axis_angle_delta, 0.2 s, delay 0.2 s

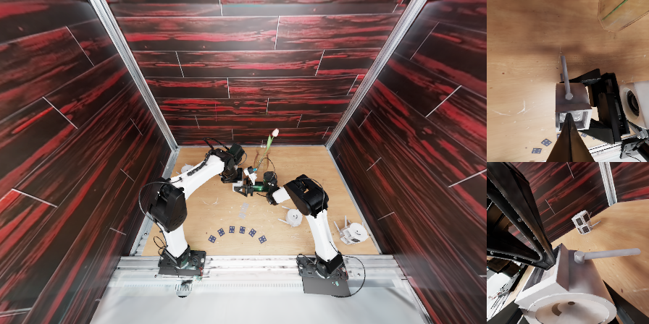R 342 85 86, 3 100 -6, 85 -6 -53, 72. L 343 91 136, 18 -17 -97, -1 -99 17, 0. Camera -58 26 795, 63 4 -78, 5 -100 -1

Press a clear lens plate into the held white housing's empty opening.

right position: -0.2 0.3 1.6; rotation: 0.52 -0.81 0.26 4.2; gripper: 3.1
left position: 0.1 0.0 -3.0; rotation: 0.14 0.97 -0.21 13.5
